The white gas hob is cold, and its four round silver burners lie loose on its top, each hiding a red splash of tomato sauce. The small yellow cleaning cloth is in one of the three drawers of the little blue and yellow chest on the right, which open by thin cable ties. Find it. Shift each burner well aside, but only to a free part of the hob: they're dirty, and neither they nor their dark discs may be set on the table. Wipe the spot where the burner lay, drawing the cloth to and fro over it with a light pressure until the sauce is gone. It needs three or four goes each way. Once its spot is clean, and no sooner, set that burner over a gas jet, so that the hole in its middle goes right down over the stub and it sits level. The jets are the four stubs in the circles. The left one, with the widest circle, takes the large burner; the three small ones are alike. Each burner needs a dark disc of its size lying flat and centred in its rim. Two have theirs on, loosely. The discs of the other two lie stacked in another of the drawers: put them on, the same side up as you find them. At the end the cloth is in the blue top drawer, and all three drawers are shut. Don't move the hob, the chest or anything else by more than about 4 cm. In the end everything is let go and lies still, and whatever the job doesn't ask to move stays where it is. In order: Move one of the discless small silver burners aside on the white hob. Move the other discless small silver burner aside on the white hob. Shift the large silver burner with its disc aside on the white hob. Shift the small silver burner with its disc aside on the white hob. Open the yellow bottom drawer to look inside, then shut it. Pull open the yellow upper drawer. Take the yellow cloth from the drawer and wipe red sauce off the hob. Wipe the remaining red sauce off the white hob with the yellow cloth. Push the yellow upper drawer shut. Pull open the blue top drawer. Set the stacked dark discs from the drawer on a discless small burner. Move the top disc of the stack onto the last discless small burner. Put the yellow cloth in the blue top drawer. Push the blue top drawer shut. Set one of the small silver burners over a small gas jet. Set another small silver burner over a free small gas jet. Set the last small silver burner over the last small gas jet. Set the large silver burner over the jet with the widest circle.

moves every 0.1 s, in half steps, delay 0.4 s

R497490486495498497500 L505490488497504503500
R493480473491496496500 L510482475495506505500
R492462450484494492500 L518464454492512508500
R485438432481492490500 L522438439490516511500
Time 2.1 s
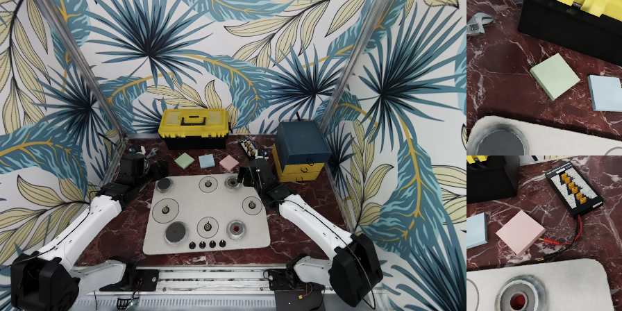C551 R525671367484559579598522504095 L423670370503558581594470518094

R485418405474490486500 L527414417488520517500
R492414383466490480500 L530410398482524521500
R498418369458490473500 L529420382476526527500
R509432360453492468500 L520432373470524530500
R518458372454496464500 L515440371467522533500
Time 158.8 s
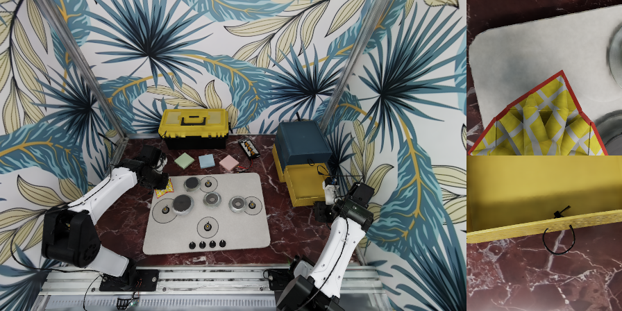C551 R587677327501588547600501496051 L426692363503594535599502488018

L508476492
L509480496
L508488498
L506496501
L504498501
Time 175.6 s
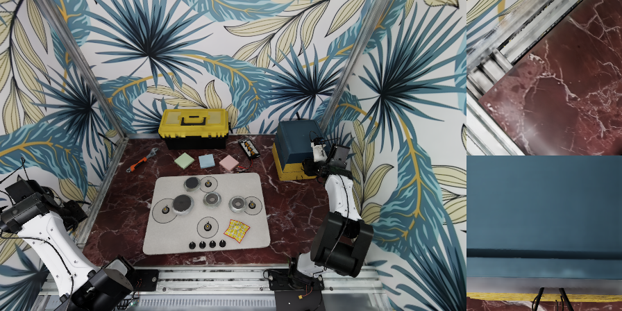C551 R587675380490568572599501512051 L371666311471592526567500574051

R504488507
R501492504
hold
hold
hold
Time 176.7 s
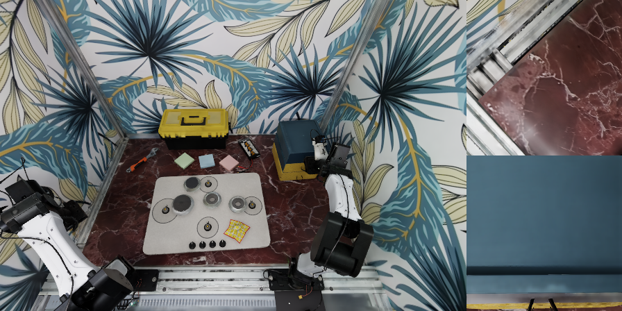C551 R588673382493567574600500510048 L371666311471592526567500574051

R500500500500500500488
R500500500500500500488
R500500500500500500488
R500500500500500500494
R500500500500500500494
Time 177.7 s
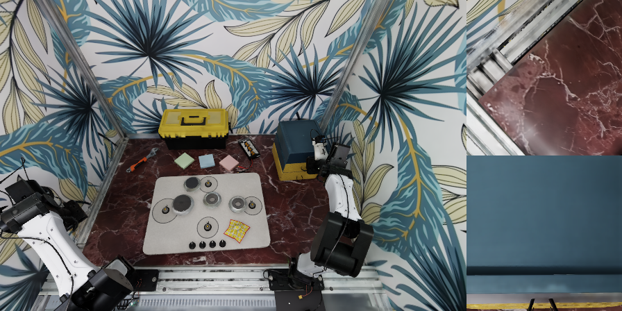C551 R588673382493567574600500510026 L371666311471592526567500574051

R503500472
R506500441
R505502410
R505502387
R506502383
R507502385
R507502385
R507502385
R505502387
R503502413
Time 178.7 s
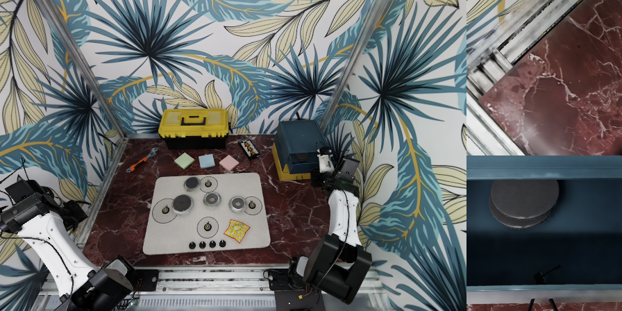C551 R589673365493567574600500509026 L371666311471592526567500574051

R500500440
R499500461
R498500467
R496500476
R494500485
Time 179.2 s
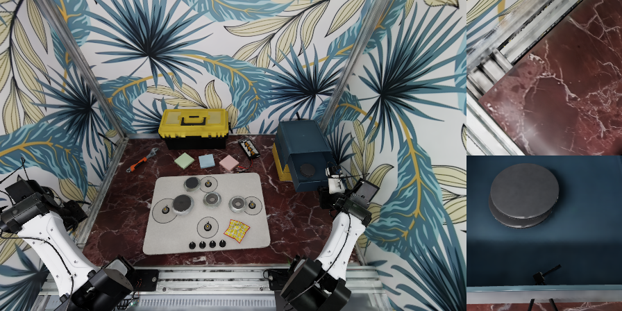C551 R592673345493567574600500509026 L371666311471592526567500574051

R494500491
R494500493
R494500493
R494500493
R495500495
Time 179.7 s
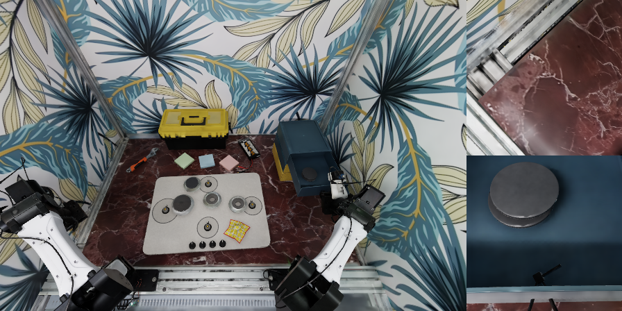C551 R592673341493568573600500510026 L371666311471592526567500574051

R495500497
R496500501
R496500501
R496500501
R496500501
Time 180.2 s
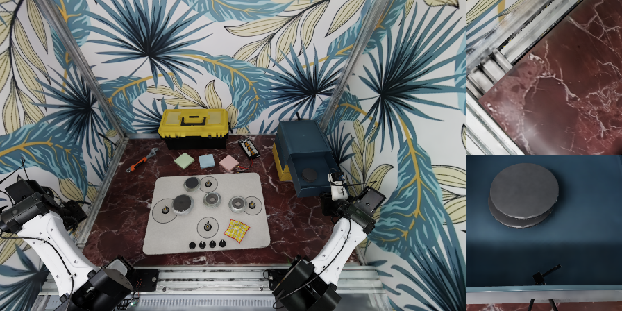C551 R592673340493567574600500509026 L371666311471592526567500574051

R497500503
R497500503
R497500503
R497500503
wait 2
R498500500498498500529
R498500500498498500529
R501502498496500501518
R505506497494504501500
R505506495494504501500
R505504495494504499500
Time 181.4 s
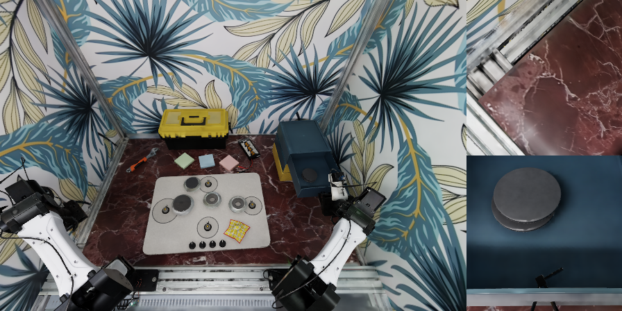C551 R591672340492565575599500511045 L371666311471592526567500574051

R505504495496504499500
R505502497496504499500
R508478490
R508456484
R503422497496500499500
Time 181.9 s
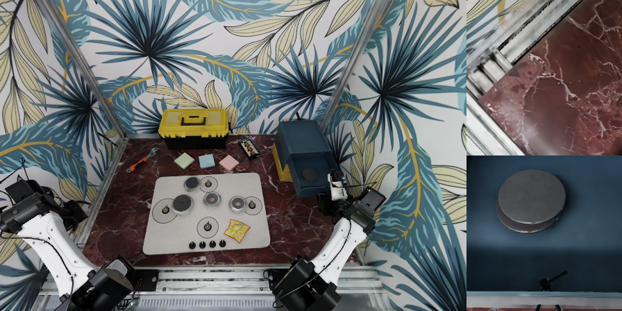C551 R591672341491565575599501512054 L371666311471592526567500574051

R495408512492498500500
R478426551471492501500
R462456579451490500500
R463488585442494500500
R478508571440504498500
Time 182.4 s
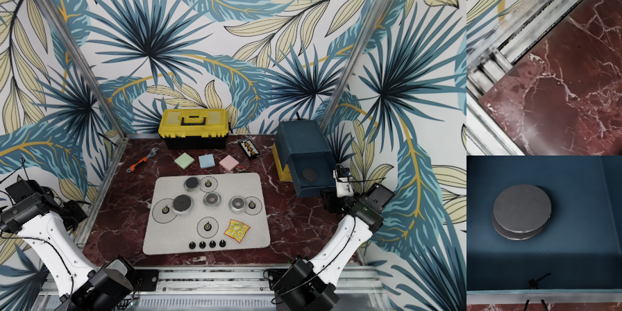C551 R593663340494566575600498510054 L371666311471592526567500574051

R491512539450510496500
R496508526458508496500
R494512501470508497500
R498514490479506499500
R498516482486506501500
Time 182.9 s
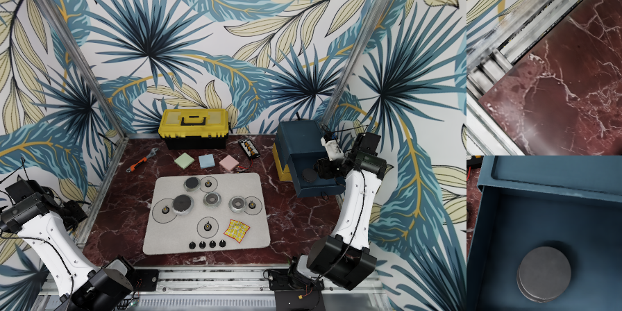C551 R587651361488582556597499523054 L371666311471592526567500574051

R499510488492504500500
R499506494
R498506499
R498504499
R498504500
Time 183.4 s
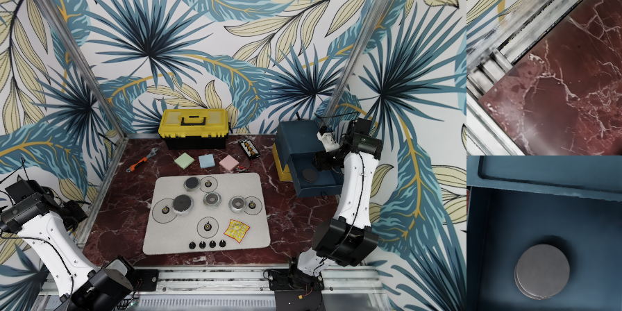C551 R586651363491589544598500520054 L371666311471592526567500574051

hold
hold
R495524520500500502521
R489544540500500502521
R493572537500500500511
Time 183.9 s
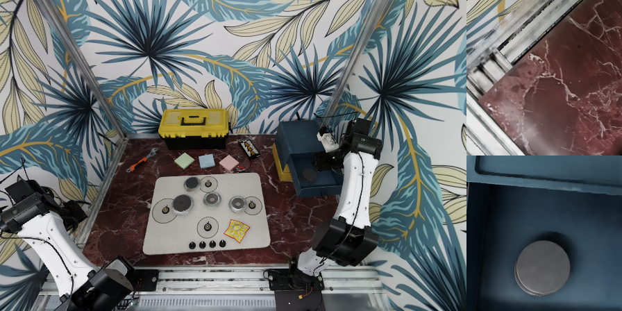C551 R586652363491590543598500519054 L371666311471592526567500574051

R501586529
R509590518
R510578516509502496500
R509550518515500494500
R509530518517500494500
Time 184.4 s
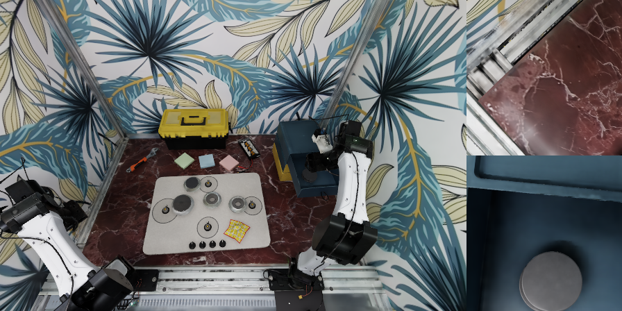C551 R584660366490591541598502520074 L371666311471592526567500574051

R507514521517500494500
R506510515516500496500
R505500511514500497500
R503496505510500498500
R500496502506500499500
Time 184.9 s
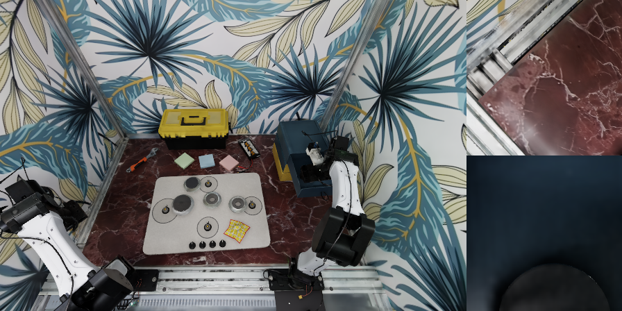C551 R585678366489592538598504519074 L371666311471592526567500574051

R500496500
R500496500
hold
R500496498
hold
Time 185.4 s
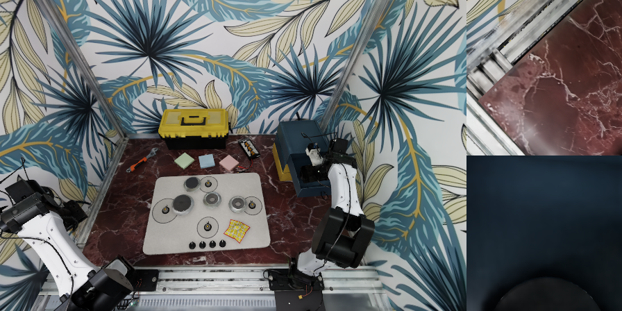C551 R585679368491591541598501519074 L371666311471592526567500574051

hold
hold
hold
hold
hold
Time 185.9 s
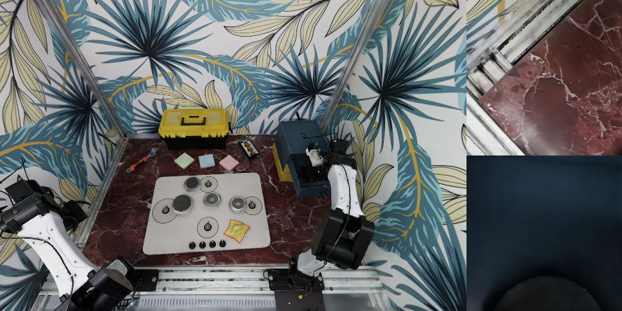C551 R585679368491590542598501519074 L371666311471592526567500574051

hold
R500500502500500500495
R500500502500500500495
R500500502500500500490
R500500500500500500490
R500500500500500500490
R500500500500500500490
R502500500500500500490
R502500500500500500495
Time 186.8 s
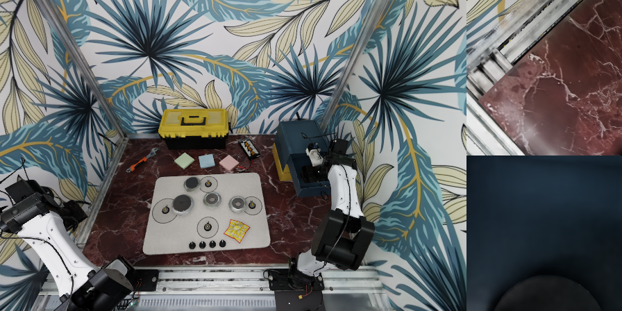C551 R585678368491590543598501519065 L371666311471592526567500574051

R500500500500500500495
R500500500500500500495
R500500500500500500505
hold
hold
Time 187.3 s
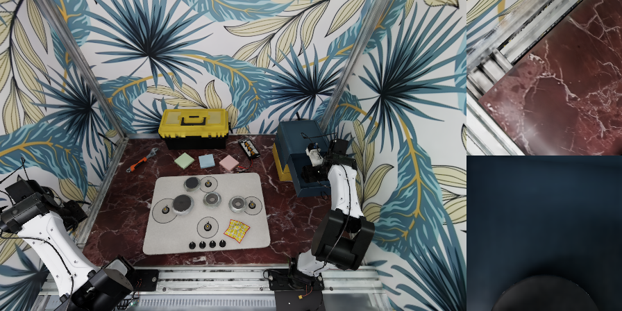C551 R585678368491590543598501519060 L371666311471592526567500574051

R500474500
R500450500
R500416500
R501392506
R500392502
R497404497
R462434480490500502500
R427456471489500505500
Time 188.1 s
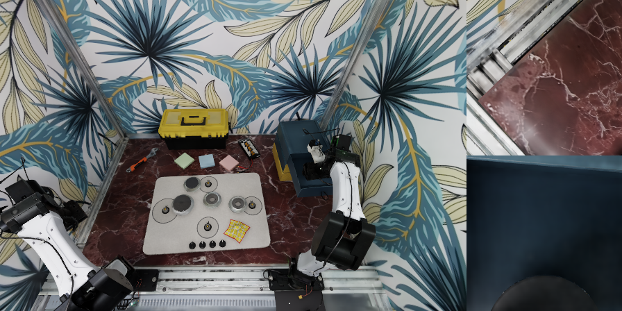C551 R585670368491589544598500519060 L371666311471592526567500574051

R384480456489500505500
R362480452495502503500
R358484449500506500500
R364496451500512500500
R375526463500506500500
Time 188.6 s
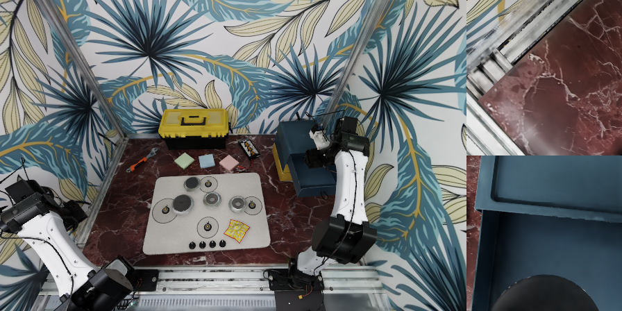C551 R579654367491589544598500521061 L371666311471592526567500574051

R383546475501498498500
R391566486504488499500
R392568498510482500500
R390572504513478503500
R384568506517474504500
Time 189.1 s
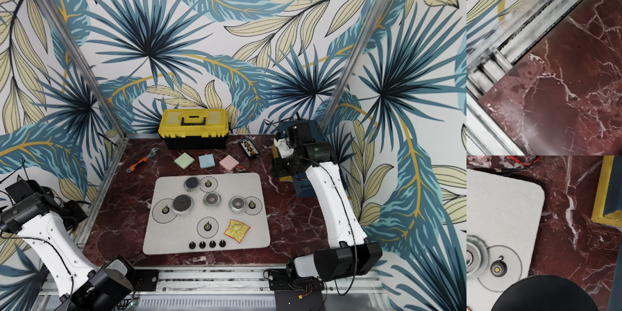C551 R546655356485591539595503530061 L371666311471592526567500574051

R379568509518472506500
R375572510516470506500
R371578513514470507500
R369584512512468505500
R382572513512472507500
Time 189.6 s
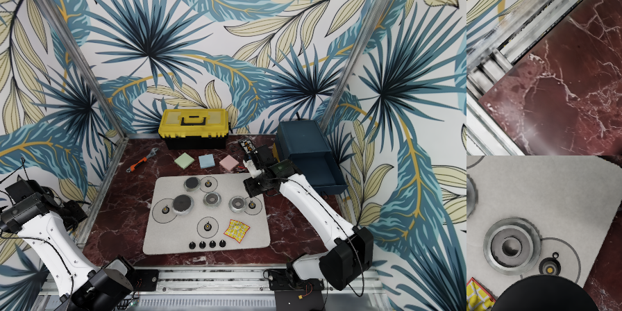C551 R523674349479593532587503549060 L371666311471592526567500574051

R392558512512474507500
R413540513512480507500
R427530512512482507500
R452518514512488505500
R470508513509492504500
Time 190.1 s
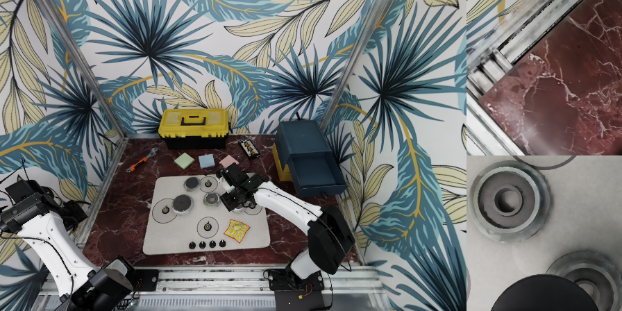C551 R500692347472592527574503567061 L371666311471592526567500574051

R482502511507496502500
R486502510504498501500
R487504507
R487504507
R489502507
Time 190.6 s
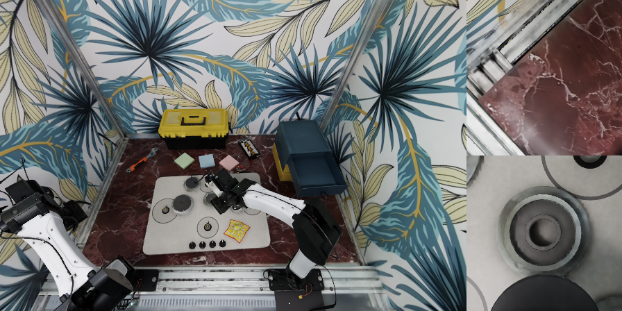C551 R491697347468591528568502573061 L371666311471592526567500574051

R491498506
R493494506
R497494505
R497494503
R499494502
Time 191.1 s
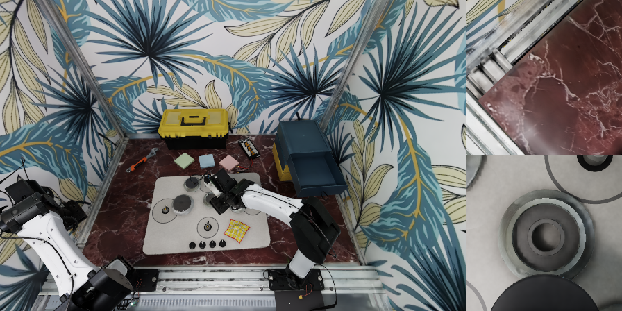C551 R490698348468591528568502574061 L371666311471592526567500574051

R499496502
R499496502
R499496502
hold
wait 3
R483512516
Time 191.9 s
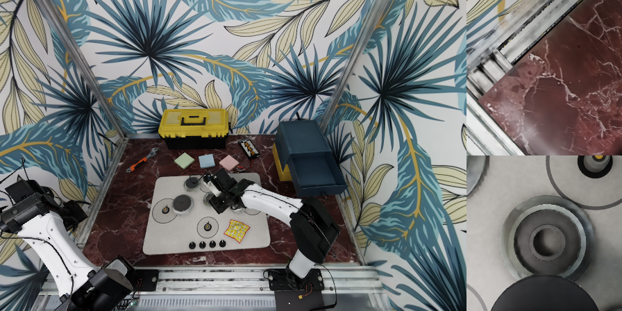C551 R489697348467590528567502574061 L371666311471592526567500574051

R465522535
R454532548
R451534551
R468530537
R481528525
R495520514
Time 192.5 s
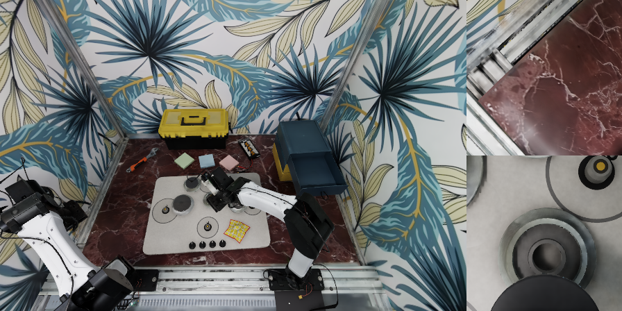C551 R486700351468590528567501574061 L371666311471592526567500574051

R500516508
R505518505
R509522502
R510522500
R514524497
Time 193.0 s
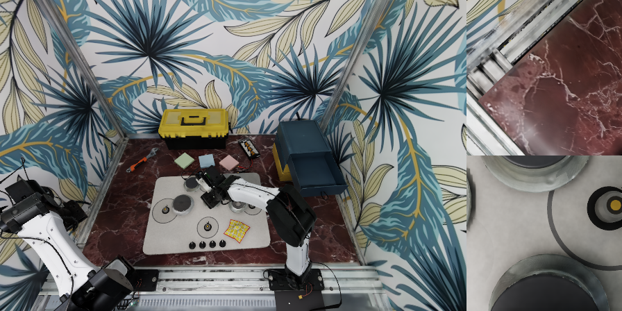C551 R480705357467590528567501574061 L371666311471592526567500574051

R515522494
R515522494
R515522494
R515522494
R515518494
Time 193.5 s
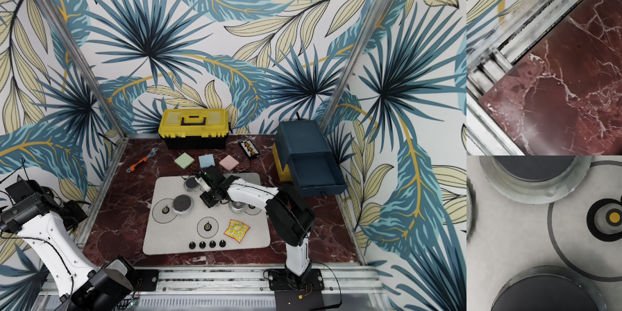C551 R478705358466589530567501574061 L371666311471592526567500574051

R508512498
R502504500
hold
hold
hold
R502502500500500500514
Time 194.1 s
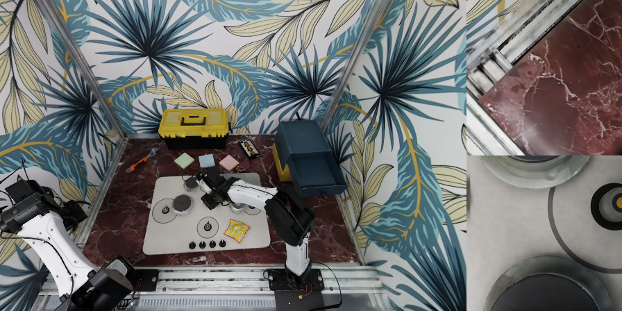C551 R480708357467590528567501574061 L371666311471592526567500574051

R502502500500500500511
R504502499500500500506
R505504497
R507504494
R505502495
R503494495
